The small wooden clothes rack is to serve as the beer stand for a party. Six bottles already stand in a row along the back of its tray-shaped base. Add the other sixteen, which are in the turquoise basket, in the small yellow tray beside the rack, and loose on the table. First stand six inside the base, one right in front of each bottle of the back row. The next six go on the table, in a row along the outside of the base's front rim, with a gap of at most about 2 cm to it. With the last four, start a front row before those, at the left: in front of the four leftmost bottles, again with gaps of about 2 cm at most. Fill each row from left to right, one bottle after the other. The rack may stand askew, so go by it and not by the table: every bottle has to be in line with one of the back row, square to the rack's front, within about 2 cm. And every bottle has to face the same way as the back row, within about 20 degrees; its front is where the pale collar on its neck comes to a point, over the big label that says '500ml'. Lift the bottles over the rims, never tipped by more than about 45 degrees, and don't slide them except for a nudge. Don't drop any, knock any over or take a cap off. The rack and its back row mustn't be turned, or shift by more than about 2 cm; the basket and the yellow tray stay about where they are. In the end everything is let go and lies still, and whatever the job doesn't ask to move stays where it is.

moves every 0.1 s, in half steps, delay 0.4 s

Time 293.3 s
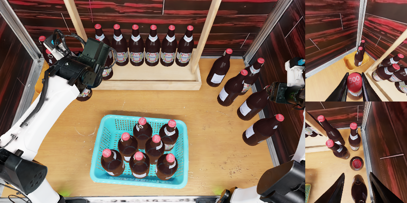C562 R617653346505578563600499493057 L426634361430540559562494578029

L564512557494522495490
L571512559492528493490
L562518554494524495490
L571514559497532492490
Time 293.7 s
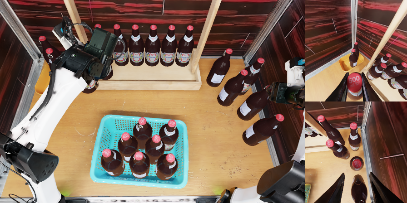C562 R617653346505578563600499493057 L433628367433538564567494574029

L580512565498540491490
L590502575503552490490
L602494584509560486490
L607488585515568484490
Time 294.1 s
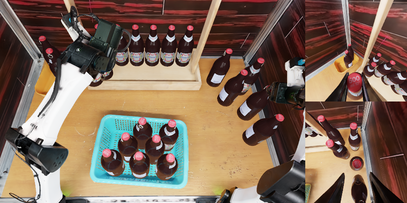C562 R617653346505578563600499493057 L440625372438537569573495568029

L608482579518572484490
L607470570521576485490
L605442562527578483490
L600414555533578481490
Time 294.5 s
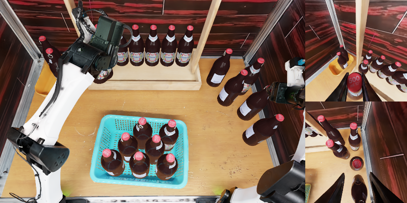C562 R617653346505578563600499493057 L446624377448538576582498557029

L595394551538578477490
L590396545537576480490
L590402541536574481490
L585416534531568485490
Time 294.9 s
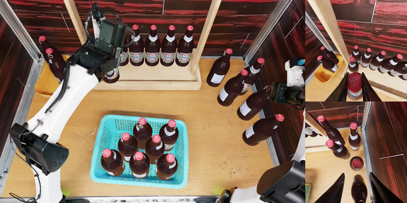C562 R617653346505578563600499493057 L459631386473542586596502529029

L581428532527562485490
L575440531522556486490
L569450533519550486490
L565462534518544484490
